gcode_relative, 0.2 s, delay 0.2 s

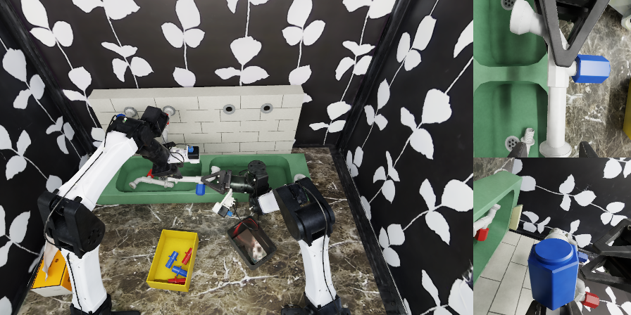R 390 25 180, 13 99 1, -35 3 94, 21. L 389 105 236, 17 -39 -90, -98 0 -18, 39. Camera -143 -71 889, 67 -1 -74, -1 -100 0

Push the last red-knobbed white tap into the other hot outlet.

T1 G91 G1 X0.9 Y-2.8 Z0.8 A0.2 B0.2 C-0.2 S0.0
T2 G91 G1 X5.2 Y24.7 Z-17.9 A0.9 B-1.0 C2.0 S44.4
